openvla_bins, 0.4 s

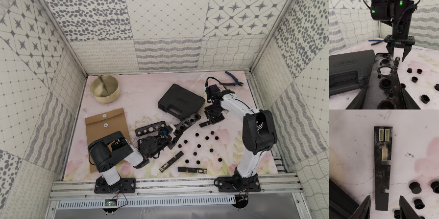R 262 61 1027, 0 49 87, 41 80 -44, 41. L 65 107 923, 76 -52 38, 64 67 -37, 49. Camera 977, -2 -51 -86

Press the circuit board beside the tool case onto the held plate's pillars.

128 128 127 128 127 128 115 128 128 128 128 129 128 69
